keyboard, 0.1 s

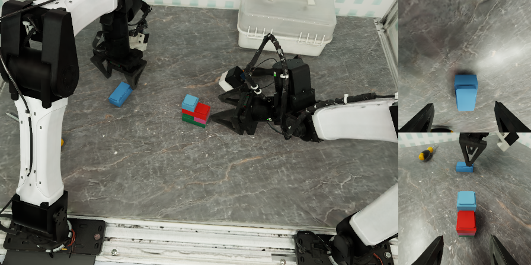R 69 614 420, -83 46 30, 35 1 94, 55. L -183 646 531, -7 99 -14, 89 0 -46, 73. Camera 700, 3 87 50, 100 -3 0

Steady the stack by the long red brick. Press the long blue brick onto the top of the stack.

-
